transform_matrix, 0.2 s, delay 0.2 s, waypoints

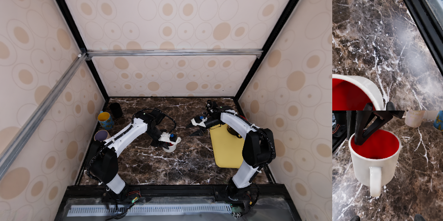R 291 -78 191, -19 89 -43, 96 25 9, 49. L 204 51 172, -27 -58 -77, -91 42 1, 10. Camera -123 69 885, 63 -1 -77, -1 -100 1
right matrix: -0.186 0.965 -0.187 0.291 0.394 0.248 0.885 -0.078 0.900 0.091 -0.426 0.191; gripper: 0.049
left matrix: -0.315 -0.910 -0.270 0.204 -0.703 0.415 -0.577 0.051 0.637 0.008 -0.770 0.172; gripper: 0.010

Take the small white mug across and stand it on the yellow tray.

right matrix: -0.094 0.968 -0.233 0.275 0.419 0.250 0.873 -0.081 0.903 -0.016 -0.429 0.190; gripper: 0.050
left matrix: -0.315 -0.910 -0.271 0.204 -0.706 0.415 -0.574 0.051 0.635 0.010 -0.773 0.172; gripper: 0.000
